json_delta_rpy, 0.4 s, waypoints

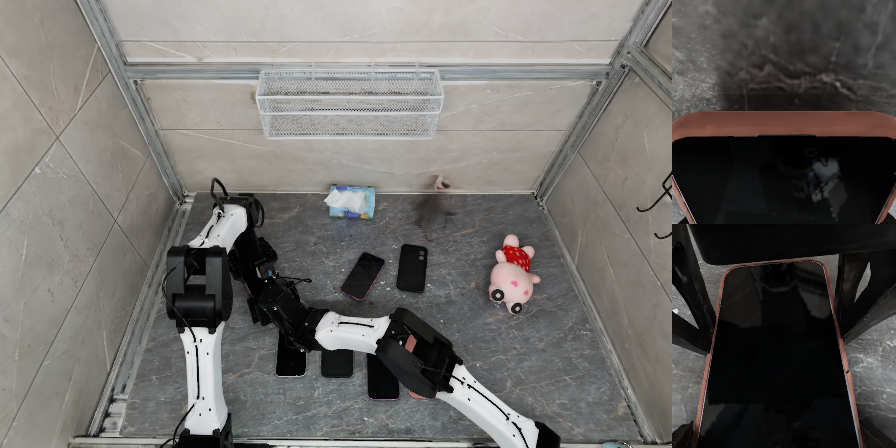R 382 260 17, 72 52 -46, 53 -84 -12, 75. L 435 292 28, -6 -3 -100, 54 -84 0, 75. Camera -108 68 899, 63 1 -77, 1 -100 0

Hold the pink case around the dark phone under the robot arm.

{"right": {"position": {"x": -7.9, "y": -8.1, "z": -30.0}, "rotation": {"roll": -10.7, "pitch": -2.6, "yaw": 0.6}, "grip": 0.80}, "left": {"position": {"x": -6.0, "y": -4.1, "z": 34.0}, "rotation": {"roll": -2.3, "pitch": -0.8, "yaw": -0.1}, "grip": 0.62}}
